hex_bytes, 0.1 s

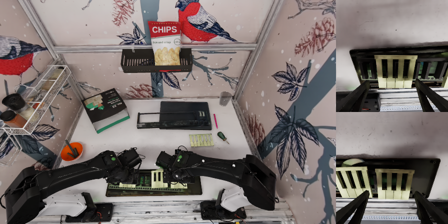R 47 804 263, 0 99 14, 100 0 0, 89. L -208 810 261, -2 99 11, 100 2 -4, 89. Camera 874, 0 76 65, 100 0 0

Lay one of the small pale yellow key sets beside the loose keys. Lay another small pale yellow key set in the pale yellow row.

7FD8038148008008000117FF80480D800800800003
